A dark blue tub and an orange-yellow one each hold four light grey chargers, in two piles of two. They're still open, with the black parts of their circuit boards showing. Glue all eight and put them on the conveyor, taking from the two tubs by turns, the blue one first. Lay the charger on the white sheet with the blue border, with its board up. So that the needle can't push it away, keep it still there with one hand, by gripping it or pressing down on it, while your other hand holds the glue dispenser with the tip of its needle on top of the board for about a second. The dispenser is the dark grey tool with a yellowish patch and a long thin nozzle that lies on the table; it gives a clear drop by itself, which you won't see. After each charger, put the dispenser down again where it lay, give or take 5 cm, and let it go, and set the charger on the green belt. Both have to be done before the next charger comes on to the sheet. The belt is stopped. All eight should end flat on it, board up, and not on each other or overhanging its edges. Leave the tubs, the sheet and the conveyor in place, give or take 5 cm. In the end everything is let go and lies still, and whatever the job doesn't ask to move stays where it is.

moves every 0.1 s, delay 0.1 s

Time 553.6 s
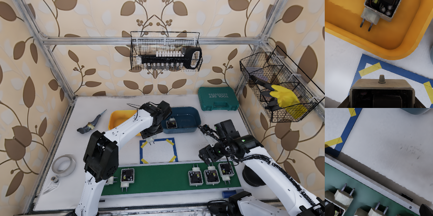C549 R551685350475589538585501553094 L488688372482592534587499550059

R497495505504497502500 L528538485508475500490
R497495505504498502500 L508553491505478504490
R498494504504499502500 L493543501505483505490
R499495503503499501500 L487530506506487505490
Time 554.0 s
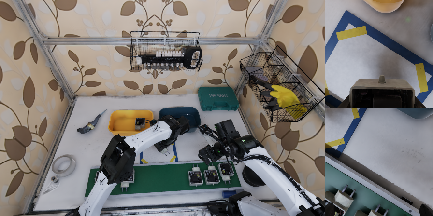C549 R550685351473588539583500556094 L497707364472592527575503566059

R500497502 L492510509507492502490
L495497511508495501490
L495492511508497501490
L494492510507497502490
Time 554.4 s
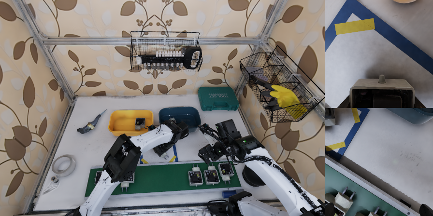C549 R550684351473587540583500556094 L497709364472592527573502569059

L493492509507498502490
L493492509506498503490
L494492508505498502490
L496491507504499501490
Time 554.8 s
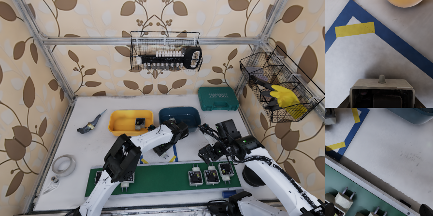C549 R550684351473587540583500556094 L496709366469591529572502570059

L498492504503499500490
L500493502
L501494501
L502494500
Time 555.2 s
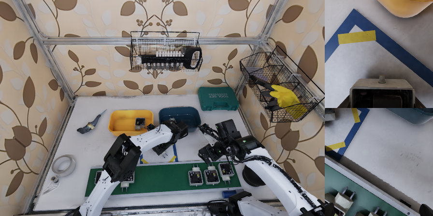C549 R550684351473587540583500556094 L495709366468590530571501570059

L502495500
L502495500
L502495500
L502496500
L502497500
hold
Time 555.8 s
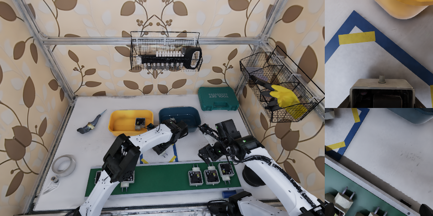C549 R550684351473587540583500556094 L495708367469590531571500570059

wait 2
L500507498498501501490
L498514497497501503490
L498519496496501504490
L497524496496501505490
L496527495495501505490
L495530495495500506490
L496525496495500505490
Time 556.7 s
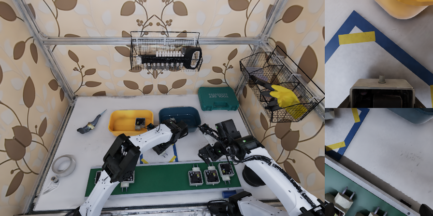C549 R550684351473587540583500556094 L495709366468590531571501570059

L497519497496501504490
L498515497497501503534
L498514497497501503534
L498515497497500503529
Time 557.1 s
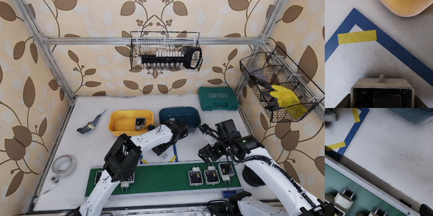C549 R550684351473587540583500556094 L495710366467590530571502570091

L498514497497500503500
L498515497497501503500
L497515496497501503500
L497516496497501503500
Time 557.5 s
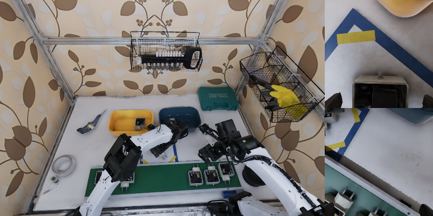C549 R550684351473587540583500556094 L495710367468590530571502570091

L497515496497500503500
L497513497497500503500
L499497499500500500500
L502479501503501496500
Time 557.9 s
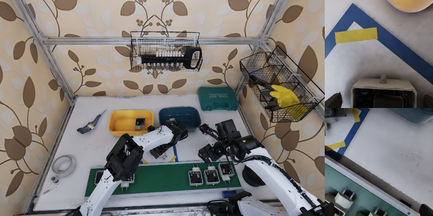C549 R550684351473588540583500556094 L494714366465590528571505570091

L505449504506504492500
L508422507509508489500
L501405518511520488500
L492402527511530490500
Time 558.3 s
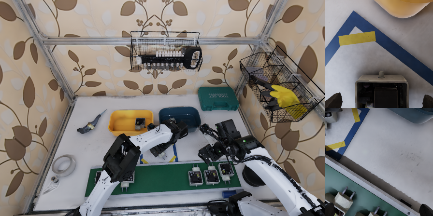C549 R550684351473588540583500556094 L495701367472590535576498565091

L462429535509534494500
L439460539507534499500
L426484539505534502496
L431488543507535500500
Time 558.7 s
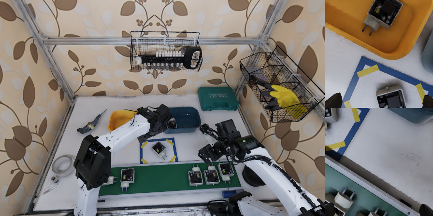C549 R550684351473588540583500556094 L473687376483589543590497544091

L439484545510537497494
L442478546513538496500
R489500507501502501500 L443476547514538496500
R479500513503503501500 L442476547515538496500
